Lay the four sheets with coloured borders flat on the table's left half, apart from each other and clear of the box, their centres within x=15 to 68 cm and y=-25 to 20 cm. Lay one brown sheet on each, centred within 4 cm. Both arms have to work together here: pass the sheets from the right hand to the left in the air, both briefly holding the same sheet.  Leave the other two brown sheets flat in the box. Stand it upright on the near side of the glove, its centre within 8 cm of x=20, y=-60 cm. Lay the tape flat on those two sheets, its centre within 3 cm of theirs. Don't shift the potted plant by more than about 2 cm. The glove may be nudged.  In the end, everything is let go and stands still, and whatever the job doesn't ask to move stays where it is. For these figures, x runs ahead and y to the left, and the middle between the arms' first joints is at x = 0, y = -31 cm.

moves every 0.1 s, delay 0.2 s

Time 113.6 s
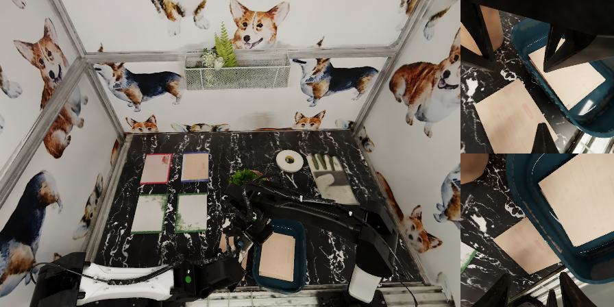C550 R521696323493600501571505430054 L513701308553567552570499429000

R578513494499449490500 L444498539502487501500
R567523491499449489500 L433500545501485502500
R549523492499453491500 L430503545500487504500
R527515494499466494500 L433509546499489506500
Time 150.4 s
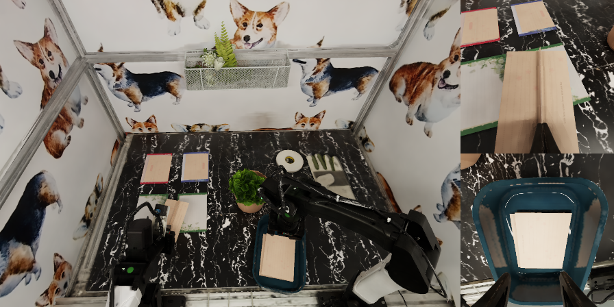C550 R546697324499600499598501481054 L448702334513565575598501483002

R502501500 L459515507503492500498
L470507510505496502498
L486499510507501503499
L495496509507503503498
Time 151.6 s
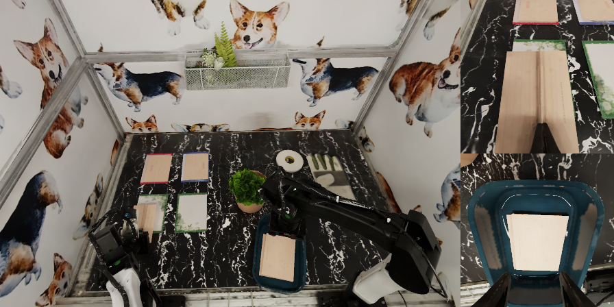C550 R547698324500600500599500484054 L426710335497566575600500504002

hold
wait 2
R504508502500502500500 L500504510
R509516504500503499500 L499509519
R512536505500503499500 L498516536
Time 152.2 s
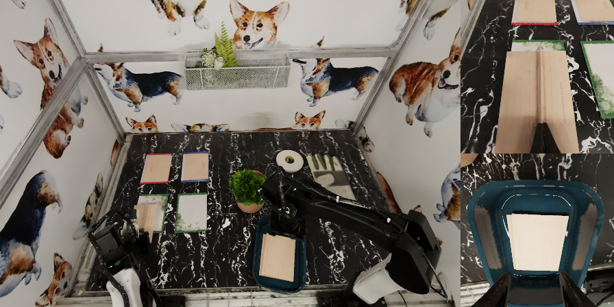C550 R547698324500600500599500484054 L426709335497565576600500503002

R512552506500503499500 L495519548501497501498
R505554506 L491513545504495503498
R498549508 L485500540509494505498
R493538510503499502500 L485495527509493505498
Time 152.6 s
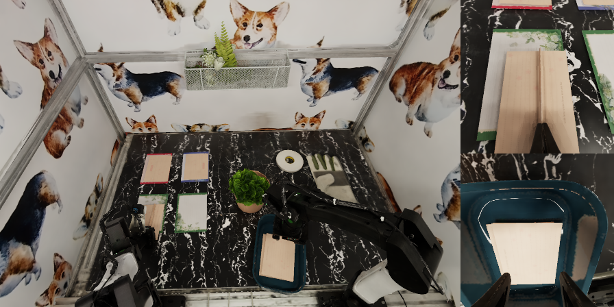C550 R552708324503600498598497479054 L429720342504571570600496499002

R494529509502499502500 L489501517506495503498
R496523506 L493501510504496503498
R499521503 L495502505502497502498
R502517500 L497502501500497501531
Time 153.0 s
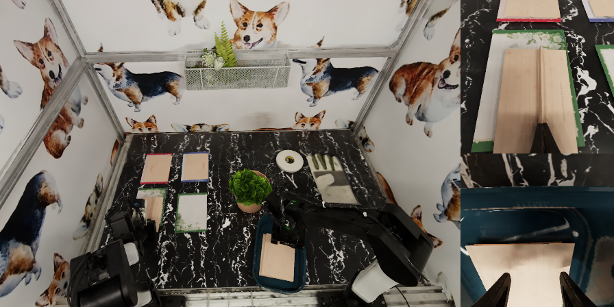C550 R551719325501600499598499478054 L426721350500566575600498501002

R502513500 L498503500499497500531
R502509500499498498491 L498494500498497500529
R502508499499498498491 L499485499498498500510
R503509499499498498491 L503464499499499500506
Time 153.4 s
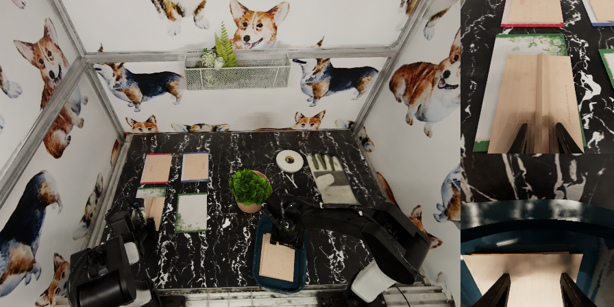C550 R551722326499600500598501478052 L425721350498565576600500502034

R503509498499498498500 L505446500499500500500
R503508498499499498488 L525449491497505499500
R504507497498499498490 L544465479493510498500
R504507496498500497463 L562491466489514497500
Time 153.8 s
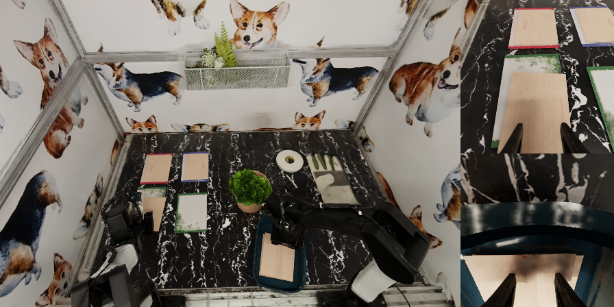C550 R551722326500600501598501479040 L426706352497560580600503501041

R504507496498500497468 L567503462488515497500
R505508496498500497488 L565503462489514498500
R506507495497500497500 L561503462490513499500
R506496495497500497500 L556502460491511500500
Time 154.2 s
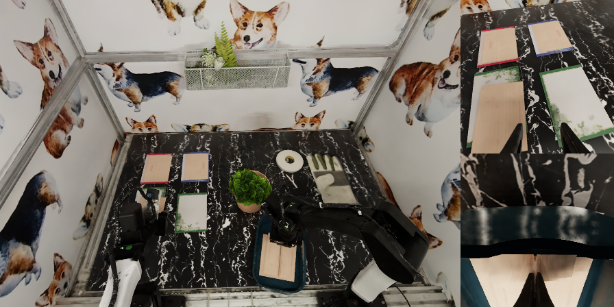C550 R550722327498600502598502479002 L447696346514560579598503480041

R506484495497500497500 L552499460493510501500
R505458495497500497499 L548494459495508502500
R503432497498500497499 L544489460497507502500
R487427497500509500499 L539485462499505501500
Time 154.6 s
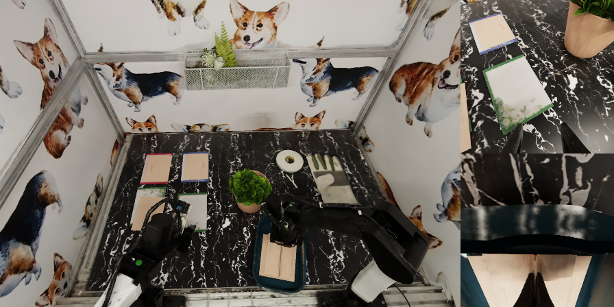C550 R550721326500600500598500480002 L472696332535564569589500455041

R476435492500517500499 L534484466501503500500
R459463480497533498499 L522487476501499501500
R443482475495545497499 L513489486501496501500
R448495478495546497499 L501490499502492500500
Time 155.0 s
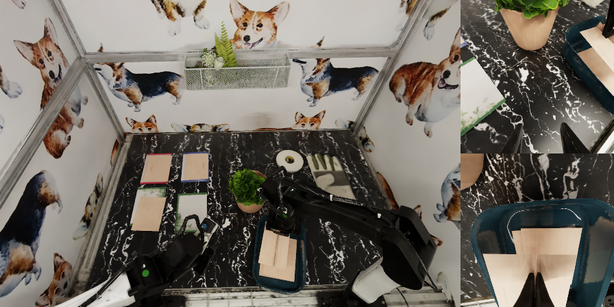C550 R543702328497600503596504472002 L490694316548566558577500437041

R459496485497543498499 L496491504502492499500
R481492492499531499499 L494491506502493500500
R493490496500521499499 L495492505502495500500
R501491497499512499499 L496492504502496500500
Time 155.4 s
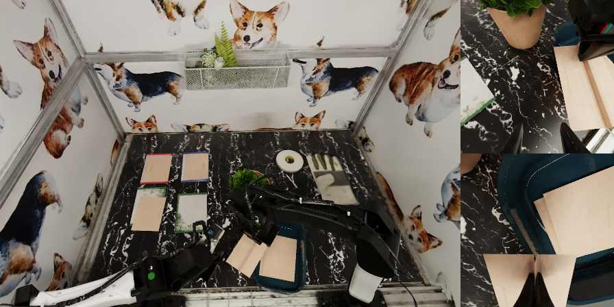C550 R525701322500600500581500442002 L493693314547566559579500438041

R502492497499507499499 L497492504502496500500
R501492497500504499499 L498493503502497500500
R500492497500503500499 L498495502
R500493498
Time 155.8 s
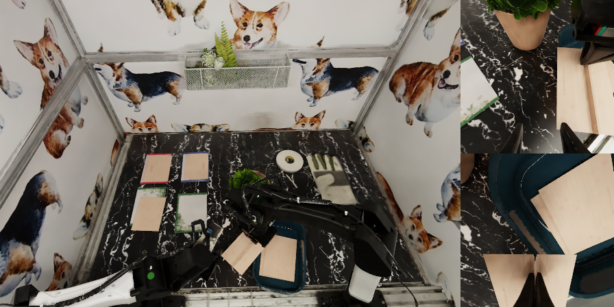C550 R525701322500600500573499432002 L492692314545565561580500440041

R501495498
R501496499
R500497499
R499497500
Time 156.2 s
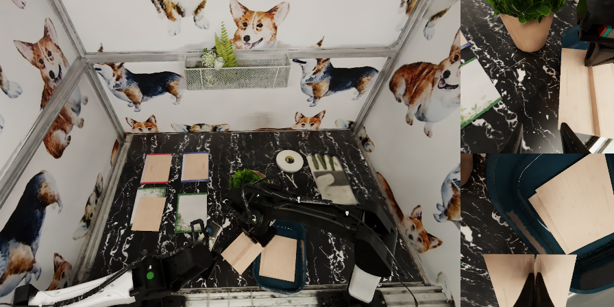C550 R525700321501600499572499430002 L492691315544565562581501442041

R499498500
R499498500
R499498500
R499498500
R499498500
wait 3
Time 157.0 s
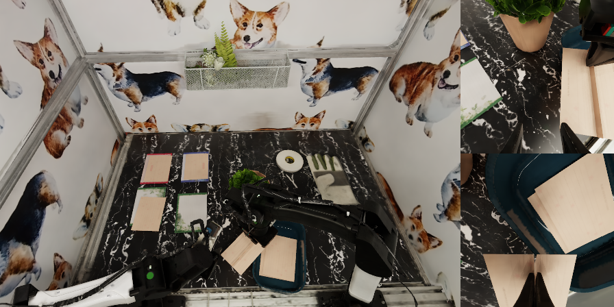C550 R525699321501600499572499430002 L492691315544565562581501442041

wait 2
L509500495500502500500
L517500490500504500500
L532499483500508500500
L542497479501508498500
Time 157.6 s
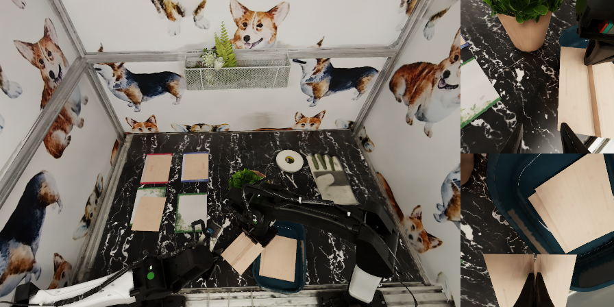C550 R525699321501600500572499430002 L493691313545566561580502440041

L540498485501506497500
L534501493501503495500
L522506505501500495500
L517509510501498494500
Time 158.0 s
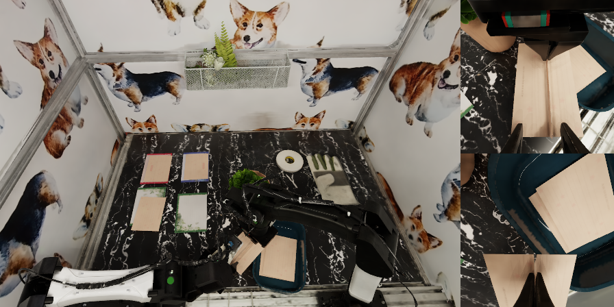C550 R525699321500600500572500430002 L505694306549569554571504430041

L513514511501499496500
L509520511
L504516507501500499488
L501511503500501499488
